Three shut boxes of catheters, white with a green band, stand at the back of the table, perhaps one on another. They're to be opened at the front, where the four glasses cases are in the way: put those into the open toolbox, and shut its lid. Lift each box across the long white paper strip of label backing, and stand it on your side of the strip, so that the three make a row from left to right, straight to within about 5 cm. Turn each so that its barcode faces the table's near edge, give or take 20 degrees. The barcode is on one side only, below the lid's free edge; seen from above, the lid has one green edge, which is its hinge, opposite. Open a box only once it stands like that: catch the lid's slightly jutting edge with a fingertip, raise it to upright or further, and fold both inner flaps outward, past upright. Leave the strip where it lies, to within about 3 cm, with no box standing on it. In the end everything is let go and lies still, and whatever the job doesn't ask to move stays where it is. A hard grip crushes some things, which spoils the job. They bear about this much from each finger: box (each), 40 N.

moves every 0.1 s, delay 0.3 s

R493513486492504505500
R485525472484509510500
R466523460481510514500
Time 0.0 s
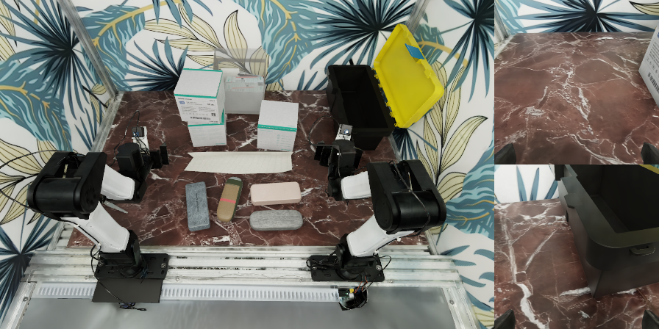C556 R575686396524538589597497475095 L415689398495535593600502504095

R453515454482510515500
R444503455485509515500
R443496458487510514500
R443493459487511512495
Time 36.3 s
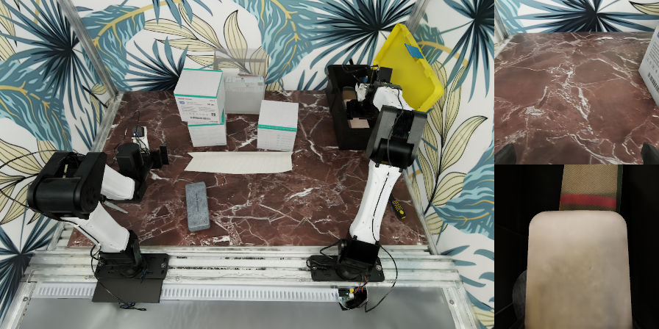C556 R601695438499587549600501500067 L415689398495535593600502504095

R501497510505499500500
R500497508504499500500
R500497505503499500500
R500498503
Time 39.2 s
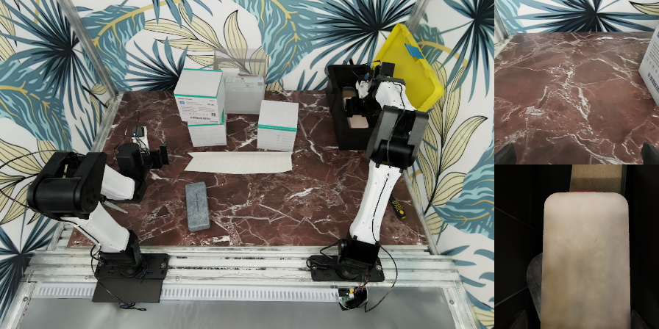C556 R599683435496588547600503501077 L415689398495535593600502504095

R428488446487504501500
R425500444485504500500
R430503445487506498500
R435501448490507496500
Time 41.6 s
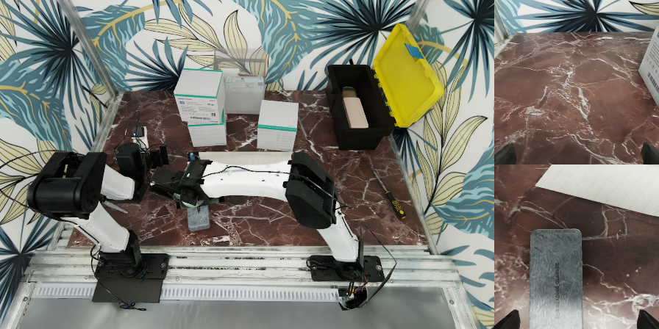C556 R461686346491587549598500519088 L415689398495535593600502504095

R497498505505502500500
R498497505505502500500
R498497505505502500500
R499497504504502500500
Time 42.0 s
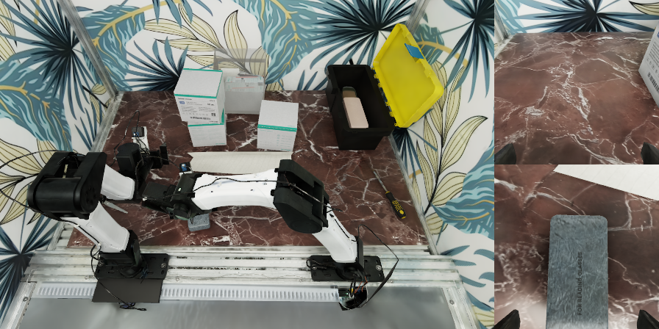C556 R458689344490586550598499521088 L415689398495535593600502504095

R499498503504502500500
hold
hold
hold
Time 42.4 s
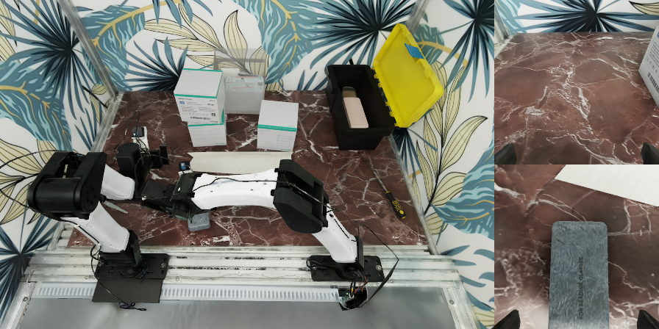C556 R458688345490584553598499519088 L415689398495535593600502504095

hold
hold
hold
R495509501500499502500
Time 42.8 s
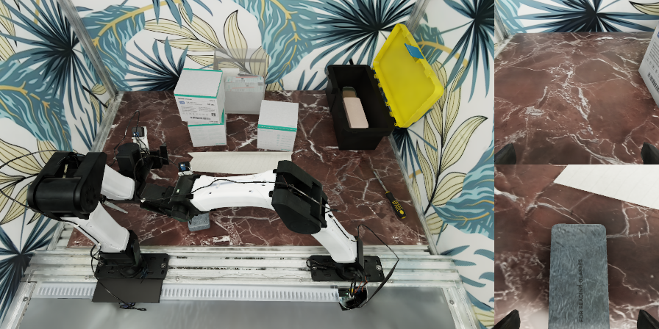C556 R458689345491584554598498519088 L415689398495535593600502504095

R490519503500499505500
R491530505500499504500
R496540506
R500541508
R502537509499499499500
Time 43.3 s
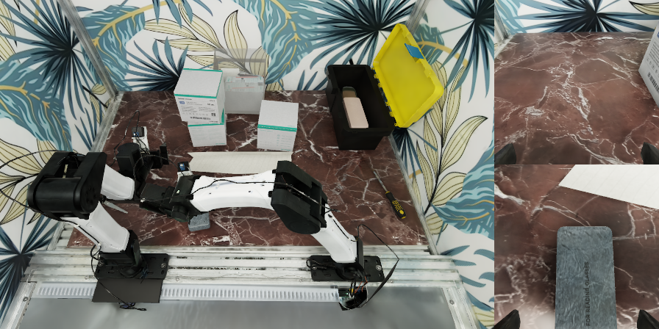C556 R456690345488583555598502518088 L415689398495535593600502504095

R505529507499499497500
R508523506498499496500
R508516504498499496500
R508512502498499497500
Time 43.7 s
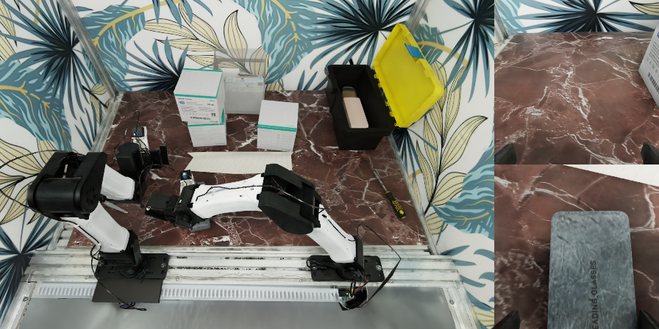C556 R456702346489583555598501518088 L415689398495535593600502504095

R507510502498499497495
R506509502498499497495
R507509502498499497490
R507509502498499497490
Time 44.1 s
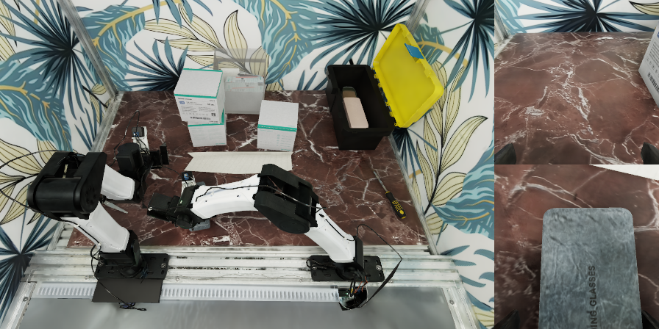C556 R456704347490583555598500518088 L415689398495535593600502504095

R506508501498499498490
R503506499499499499490
R500503498499499500490
R499501499499499500490
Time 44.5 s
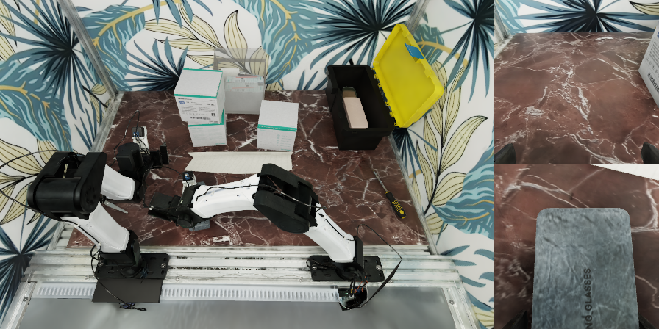C556 R458705348491583555598498518073 L415689398495535593600502504095

R500500500500499500490
R500500499500499500495
R500500498500500500495
R500500499500500500495
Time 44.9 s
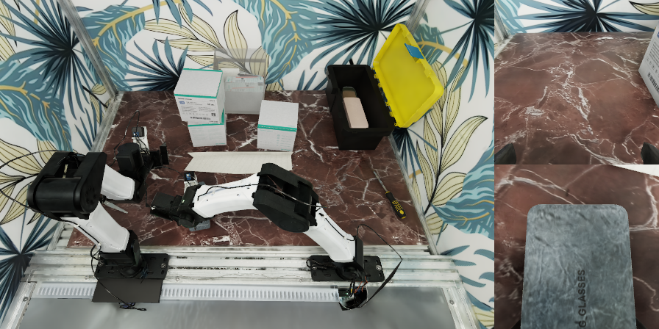C556 R458706348491584554598498519065 L415689398495535593600502504095

R500500500500500500505
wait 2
R506491497498499497500
R512481495496499493500
R522458501494499495500
R531435508493499497500
R544421522494500501500
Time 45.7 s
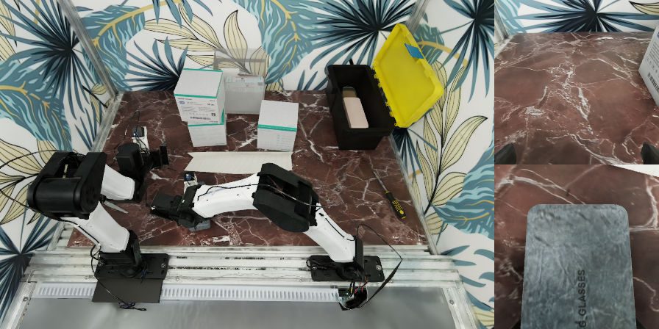C556 R458706347492584553598497519065 L415689398495535593600502504095

R551415534496500504500
R561428539497499502500
R565443539496498499500
R568456537496497498500
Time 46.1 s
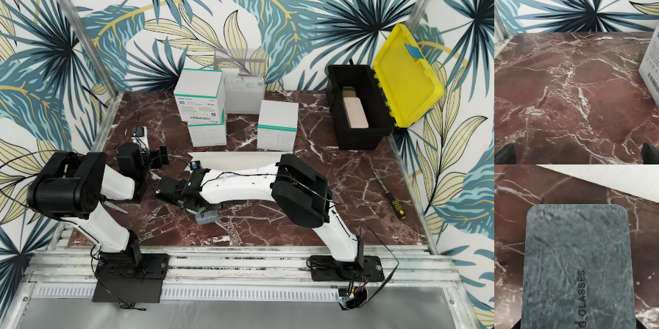C556 R467693351495588547598496519065 L415689398495535593600502504095

R567460537496496499500
R568461537497495500500
R566461539499494502500
R566464540500494502500
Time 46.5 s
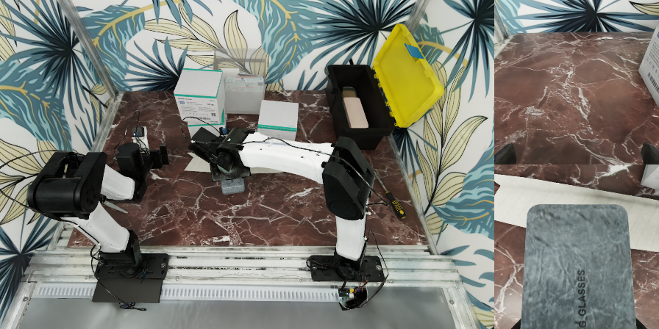C556 R489677365496590543599498515065 L415689398495535593600502504095

R565467540501494503500
R565469541502494503500
R564468543504494504500
R562465545506494505500
